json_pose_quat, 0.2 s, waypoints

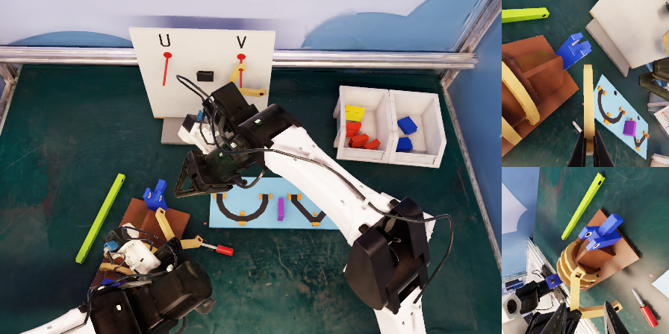R 329 85 163, -16 67 -73, 35 -65 -68, 33. L 236 110 122, 82 -5 -57, 40 -67 63, 8. Camera -2 -3 859, 48 -4 -88, -2 -100 3
{"right": {"position": [0.329, 0.085, 0.163], "rotation": [0.371, -0.908, -0.195, 0.006], "gripper": 0.033}, "left": {"position": [0.236, 0.110, 0.122], "rotation": [0.207, 0.815, 0.348, 0.414], "gripper": 0.008}}

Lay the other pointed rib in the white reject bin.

{"right": {"position": [0.288, 0.107, 0.151], "rotation": [0.393, -0.885, -0.227, 0.100], "gripper": 0.034}, "left": {"position": [0.242, 0.105, 0.137], "rotation": [0.224, 0.796, 0.349, 0.441], "gripper": 0.000}}
